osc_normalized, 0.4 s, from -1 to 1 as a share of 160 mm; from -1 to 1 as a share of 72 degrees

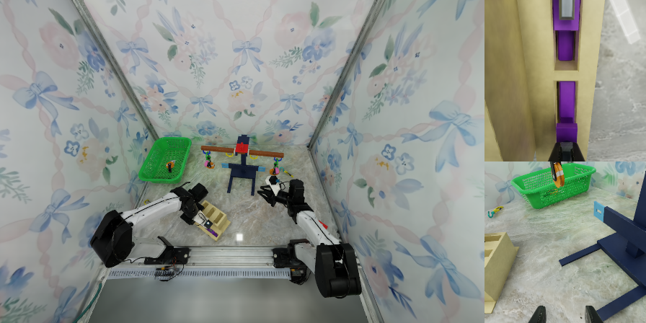R 271 -151 175, 48 83 -28, 84 -53 -12, 29. L 164 186 65, -2 0 -100, -83 55 1, 8. Camera -121 -56 898, 63 0 -78, 0 -100 0

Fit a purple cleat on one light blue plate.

[0.032, 0.353, -0.084, 0.071, -0.058, 0.294, 0.31, -0.025, 0.032, 0.242, -0.038, 0.005, 0.037, 1.00]
